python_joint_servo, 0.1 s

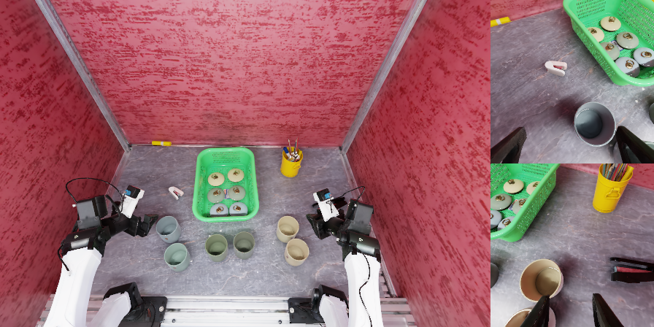R joints -17 51 42 -41 -31 -30, 261 -297 194, 68 33 -65, 42 -91 -1, 37. L joints 16 52 43 -40 30 29, 265 295 190, 68 -32 -66, -41 -91 1, 88. Camera -96 -51 923, 62 0 -78, 1 -100 1
right.servo_j([-0.297, 0.882, 0.740, -0.719, -0.546, -0.521])
right.gripper.move(0.037)
left.servo_j([0.286, 0.900, 0.742, -0.699, 0.521, 0.503])
left.gripper.move(0.088)

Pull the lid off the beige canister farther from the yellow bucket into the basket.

right.servo_j([-0.302, 0.880, 0.732, -0.714, -0.552, -0.524])
right.gripper.move(0.038)
left.gripper.move(0.089)
